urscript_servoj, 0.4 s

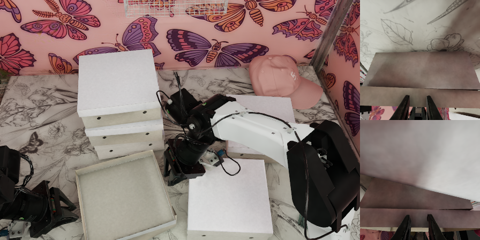R joints 41 114 88 -56 -26 111, 263 16 100, -18 43 -89, -93 -37 1, 25. L joints 11 58 34 -59 33 -105, 170 240 100, 21 -53 -82, 92 39 -1, 25. Camera -117 1 803, 62 -1 -78, 0 -100 1
servoj([0.7111, 1.9826, 1.5348, -0.9695, -0.4477, 1.9334]) # right
rq_move(186) # right
servoj([0.1871, 1.0180, 0.5891, -1.0229, 0.5758, -1.8270]) # left
rq_move(188) # left

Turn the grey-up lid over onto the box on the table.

servoj([0.7436, 1.9508, 1.4847, -0.8936, -0.4503, 2.0349]) # right
rq_move(185) # right
servoj([0.1297, 1.1068, 0.6381, -0.9782, 0.5787, -1.8210]) # left
rq_move(186) # left
